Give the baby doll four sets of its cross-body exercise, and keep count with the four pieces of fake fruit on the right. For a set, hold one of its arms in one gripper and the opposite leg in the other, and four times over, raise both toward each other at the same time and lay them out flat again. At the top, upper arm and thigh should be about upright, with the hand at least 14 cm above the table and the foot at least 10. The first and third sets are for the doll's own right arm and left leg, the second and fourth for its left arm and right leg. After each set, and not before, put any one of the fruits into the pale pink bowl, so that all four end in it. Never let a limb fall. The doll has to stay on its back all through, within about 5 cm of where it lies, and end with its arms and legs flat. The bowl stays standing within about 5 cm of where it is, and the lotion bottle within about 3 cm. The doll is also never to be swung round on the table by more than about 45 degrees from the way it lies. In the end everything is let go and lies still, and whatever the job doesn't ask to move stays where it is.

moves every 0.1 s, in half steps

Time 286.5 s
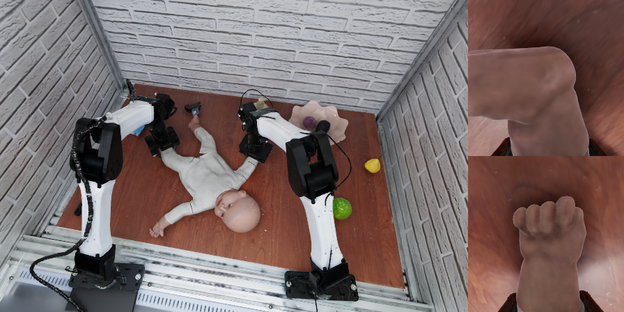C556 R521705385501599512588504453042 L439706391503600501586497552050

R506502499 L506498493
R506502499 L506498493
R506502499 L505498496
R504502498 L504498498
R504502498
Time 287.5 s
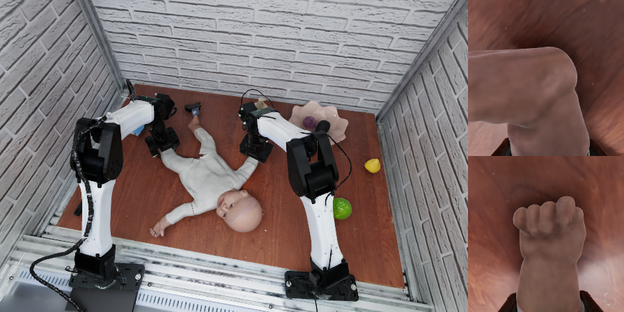C556 R521705385501599511588504453042 L439706389504600498585498552050

hold
hold
hold
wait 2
R503494507506502495500 L498492505505500502500
R507488515513502490500 L494486507507500506500
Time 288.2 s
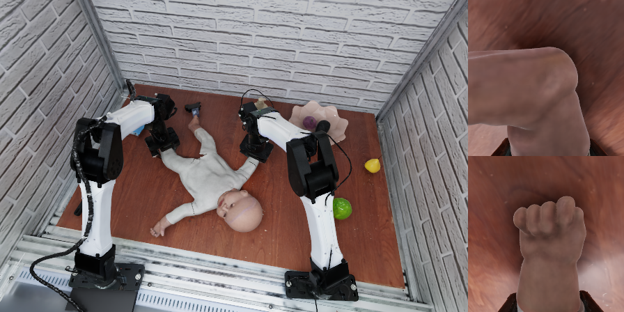C556 R522705386503599512588503453042 L440706389504600498585498552050

R509470520527502481500 L492472506511500510500
R509454520537500475500 L485458511515500515500
R507432510544502471500 L480438513522498519500
R500410500549500467500 L474420516527496521500
R492398488553498466500 L477406512530496524500
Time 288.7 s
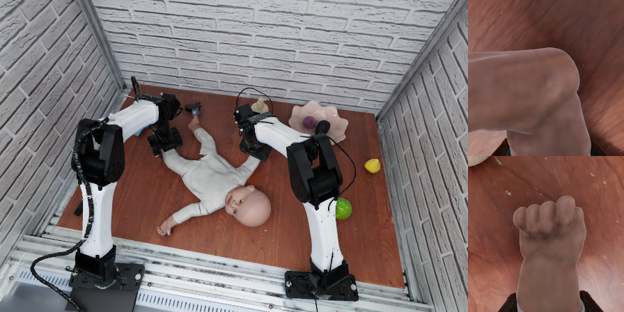C556 R524700389518593533587500451042 L442702388498600501586501550050

R489398481553498466500 L479402507530496524500
R486402473551498466500 L487406501530496524500
R484406470549498467500 L494412496528496525500
R480414465549498467500 L500420491528496523500
R479416463550500465500 L507426486527496521500
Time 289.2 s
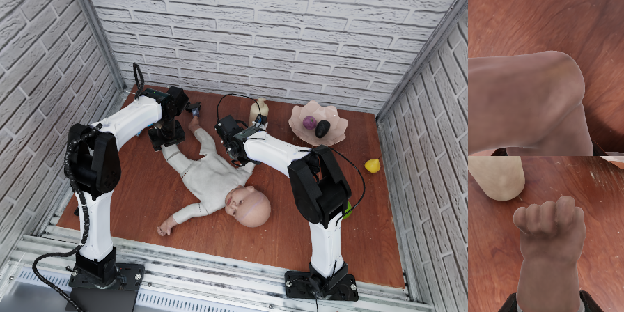C556 R521686383535573559588497452042 L444688386484598514586506551050

R478422460552500464500 L512434484527496521500
R477426458552500464500 L516442482526496519500
R475434459552498464500 L516452482526496519500
R474440457550498465500 L515460485525496517500
R478454461542498470500 L509472490523496516500
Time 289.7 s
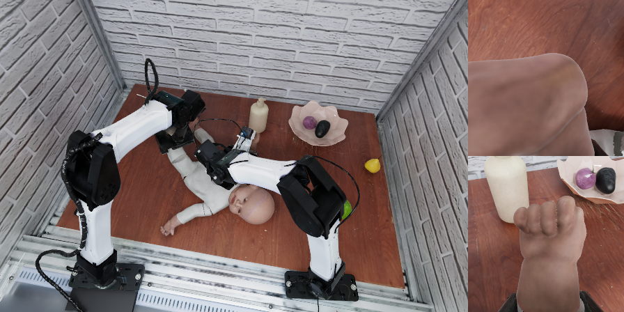C556 R515680375546546576587494451042 L450679380473593524585511552050

R483462466537498475500 L506478495521498513500
R496474482521500484500 L497490503513498505500
R502486490508502494500 L490496511506498499500
R509496505490502507500 L479506522499500492500
R515504513476502515500 L474512529496500486500
